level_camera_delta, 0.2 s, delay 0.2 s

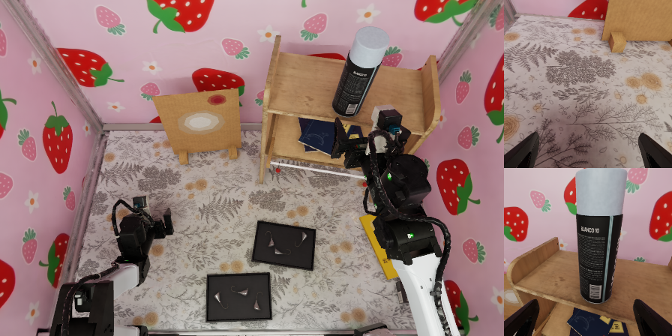R 226 569 412, -12 3 99, 99 0 12, 95. L -314 1012 379, 0 52 85, 100 -5 4, 95. Camera 1085, 0 88 47, 100 0 0

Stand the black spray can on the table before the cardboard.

R503506564500509499500
